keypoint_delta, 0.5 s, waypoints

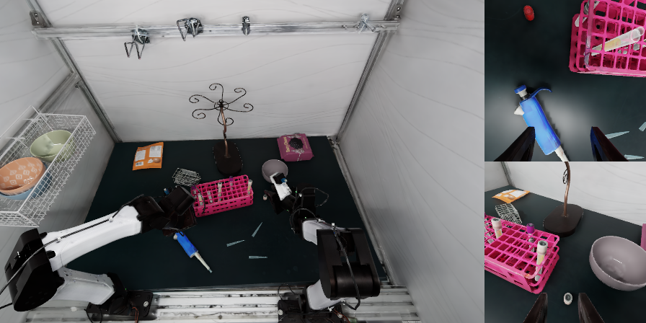R 100 762 492, -56 36 75, 80 -1 60, 33. L -212 771 365, 11 92 36, 93 -23 30, 60. Camera 876, -1 77 64, 100 1 0

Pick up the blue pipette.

R500500500496500498504500503 L501497505464536444485501381
